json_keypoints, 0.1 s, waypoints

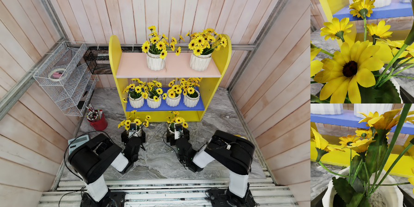R 343 -70 73, 96 12 -24, 14 -99 8, 88. L 344 181 68, 95 7 -30, 5 -100 -8, 90. Camera -50 61 802, 63 -1 -77, -2 -100 0
{"right": {"points": [227.7, -84.1, 101.9, 335.8, -16.6, 68.9, 351.0, -123.1, 77.4]}, "left": {"points": [229.3, 172.9, 103.9, 346.2, 126.6, 64.0, 341.0, 235.8, 72.8]}}

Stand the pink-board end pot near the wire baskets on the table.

{"right": {"points": [238.5, -79.0, 94.4, 351.3, -29.6, 76.2, 360.6, -95.5, 76.6]}, "left": {"points": [239.2, 169.4, 102.2, 358.8, 143.7, 76.7, 353.8, 212.8, 77.7]}}
